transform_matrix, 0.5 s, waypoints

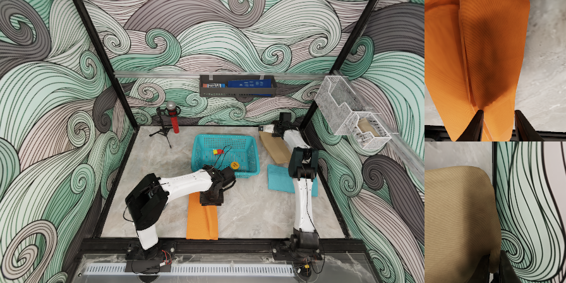R 687 -346 61, 76 1 -64, 64 0 76, 9. L 181 53 67, -1 1 -100, 2 -100 -1, 40. Camera -132 52 881, 65 0 -76, 0 -100 1
right matrix: -0.005 0.645 0.764 0.687 1.000 0.000 0.006 -0.346 0.004 0.764 -0.645 0.061; gripper: 0.009
left matrix: 1.000 0.022 -0.007 0.181 0.022 -1.000 0.012 0.053 -0.007 -0.013 -1.000 0.067; gripper: 0.040

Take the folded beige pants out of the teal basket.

right matrix: -0.003 0.631 0.776 0.687 1.000 0.005 -0.001 -0.346 -0.004 0.776 -0.631 0.073; gripper: 0.000
left matrix: 1.000 0.022 -0.006 0.181 0.022 -1.000 0.011 0.053 -0.006 -0.012 -1.000 0.067
